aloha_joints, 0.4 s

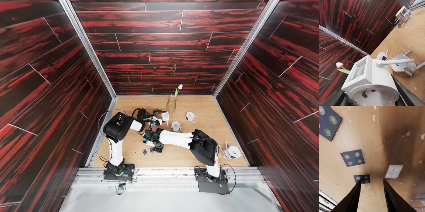R joints 66 118 83 -54 3 -12, 159 43 22, 5 -2 -100, 98 -20 5, 49. L joints -22 116 46 70 55 55, 359 7 150, 21 -98 0, -56 -12 -82, 72. Camera -58 26 795, 63 4 -78, 5 -100 -1
[-0.391, 2.032, 0.806, 1.215, 0.957, 0.965, 0.76, 1.154, 2.068, 1.447, -0.940, 0.052, -0.209, 0.52]

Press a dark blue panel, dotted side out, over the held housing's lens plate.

[-0.391, 2.032, 0.806, 1.215, 0.957, 0.965, 0.33, 1.173, 2.049, 1.435, -0.959, 0.004, -0.216, 0.52]
